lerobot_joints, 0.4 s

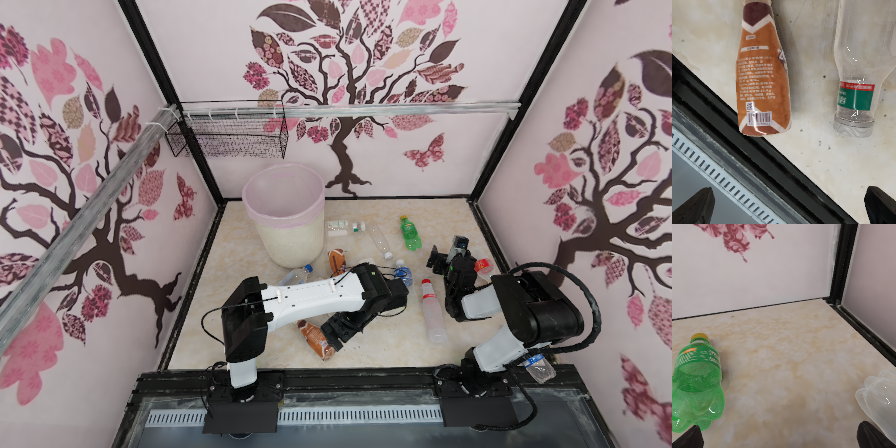R joints 5 91 15 61 19 6, 369 -327 114, 94 -24 -24, -25 -97 -2, 89. L joints -71 104 89 -87 -5 -112, 106 38 145, 2 23 -97, 66 -74 -16, 89. Camera -153 53 868, 66 0 -75, -2 -100 -1
{"right_j1.pos": 5.2, "right_j2.pos": 90.8, "right_j3.pos": 14.7, "right_j4.pos": 61.4, "right_j5.pos": 18.6, "right_j6.pos": 5.7, "right_grip.pos": 100, "left_j1.pos": -71.4, "left_j2.pos": 104.1, "left_j3.pos": 89.1, "left_j4.pos": -87.0, "left_j5.pos": -5.1, "left_j6.pos": -112.3, "left_grip.pos": 100}

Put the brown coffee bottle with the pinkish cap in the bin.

{"right_j1.pos": 5.2, "right_j2.pos": 90.8, "right_j3.pos": 14.7, "right_j4.pos": 61.4, "right_j5.pos": 18.6, "right_j6.pos": 5.7, "right_grip.pos": 100, "left_j1.pos": -72.0, "left_j2.pos": 105.6, "left_j3.pos": 86.9, "left_j4.pos": -88.7, "left_j5.pos": -4.1, "left_j6.pos": -114.4, "left_grip.pos": 100}
